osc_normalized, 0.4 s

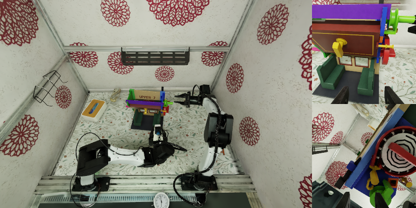R 448 -202 231, 25 95 -18, -83 11 -55, 30. L 254 -72 187, 100 4 -8, 4 -100 0, 45. Camera -130 -64 879, 64 0 -77, -1 -100 0

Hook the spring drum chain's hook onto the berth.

[-0.001, 0.001, 0.001, 0.001, 0.023, 0.004, 0.36, 0.000, 0.000, 0.000, -0.005, -0.001, 0.000, 0.04]
